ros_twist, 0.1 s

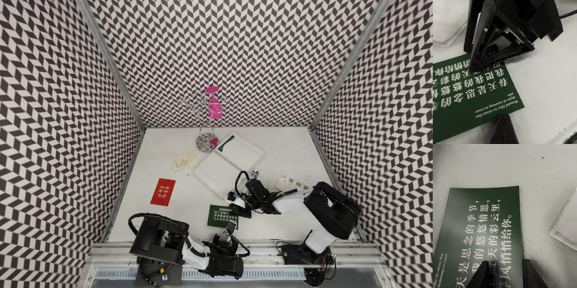R 184 0 15, -1 76 -65, 99 -9 -12, 33. L 85 8 13, 75 -41 -52, -46 -89 2, 0. Camera -108 61 881, 63 1 -78, 0 -100 -1

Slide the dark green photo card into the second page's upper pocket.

right_twist: {linear: {x: -0.016, y: 0.001, z: 0.013}, angular: {x: -0.05, y: -0.02, z: -0.03}}
right_gripper: {position: 0.032}
left_twist: {linear: {x: 0.000, y: 0.000, z: 0.000}, angular: {x: -0.02, y: 0.01, z: -0.02}}
left_gripper: {position: 0.000}
